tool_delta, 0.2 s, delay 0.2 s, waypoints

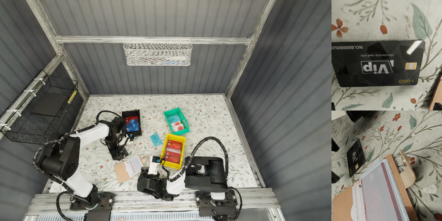R -123 833 272, -51 50 70, 76 64 11, 0. L -288 833 368, -6 100 -8, 56 -3 -83, 95. Camera 871, 0 77 64, 100 0 0

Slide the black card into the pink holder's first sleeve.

R501500500501500500500 L506496499503503498501
